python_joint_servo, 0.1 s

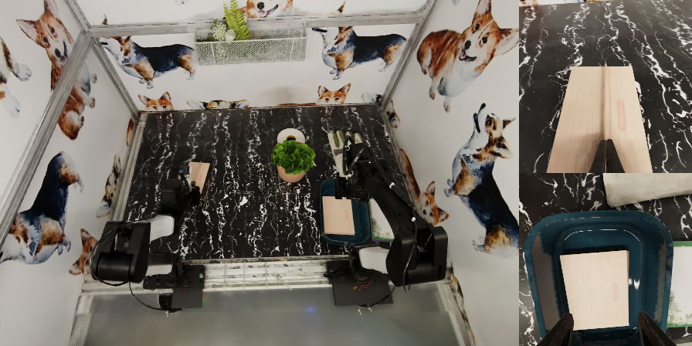R joints 5 70 52 -61 4 14, 230 -290 121, 20 -5 -98, -14 -99 3, 58. L joints -6 76 13 30 3 1, 325 264 64, 84 -13 -53, -15 -99 0, 2. Camera -191 1 983, 52 1 -86, -3 -100 -3
right.servo_j([0.081, 1.213, 0.912, -1.064, 0.063, 0.248])
right.gripper.move(0.058)
left.servo_j([-0.109, 1.320, 0.235, 0.526, 0.049, 0.024])
left.gripper.move(0.002)

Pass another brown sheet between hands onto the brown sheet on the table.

right.servo_j([0.082, 1.249, 0.880, -1.020, 0.050, 0.236])
left.servo_j([-0.115, 1.314, 0.236, 0.540, 0.046, 0.027])
left.gripper.move(0.000)
